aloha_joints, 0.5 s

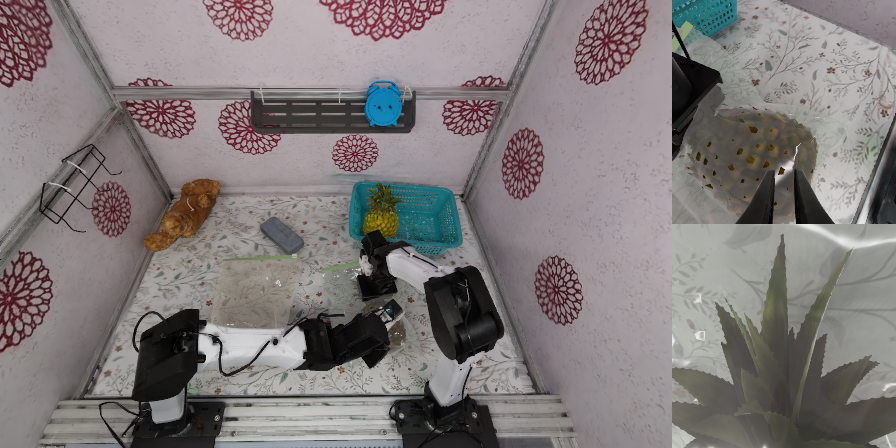R joints 20 102 63 -46 -10 9, 301 -164 36, 6 18 -98, 22 -96 -17, 40. L joints -76 108 74 -10 -16 -16, 157 -182 126, 43 -62 -66, -83 -56 0, 15. Camera -133 -62 883, 64 -1 -76, -1 -100 0
[-1.334, 1.883, 1.295, -0.173, -0.276, -0.274, 0.17, 0.355, 1.774, 1.104, -0.802, -0.175, 0.165, 0.43]

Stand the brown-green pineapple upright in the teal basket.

[-1.333, 1.910, 1.278, -0.220, -0.264, -0.272, 0.17, 0.358, 1.575, 1.059, -0.598, -0.126, 0.156, 0.00]
